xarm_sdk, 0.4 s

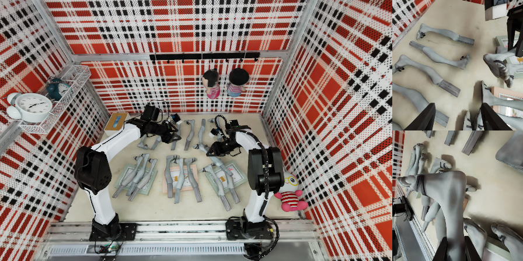R 333 -147 121, -1 73 -68, 38 -63 -68, 21. L 423 24 183, 25 -71 -66, -94 -34 1, 53. Camera -128 -83 876, 64 1 -77, -1 -100 -2
right.set_servo_cartesian([332.6, -146.5, 121.4, -135.3, -15.5, 16.2])
right.set_gripper_position(192)
left.set_servo_cartesian([423.3, 23.7, 183.2, 179.2, -48.8, -69.7])
left.set_gripper_position(483)

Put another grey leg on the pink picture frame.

right.set_servo_cartesian([340.2, -243.7, 120.6, -173.7, -33.4, 23.4])
right.set_gripper_position(17)
left.set_servo_cartesian([505.0, 108.7, 115.6, 176.3, -35.5, -30.5])
left.set_gripper_position(491)
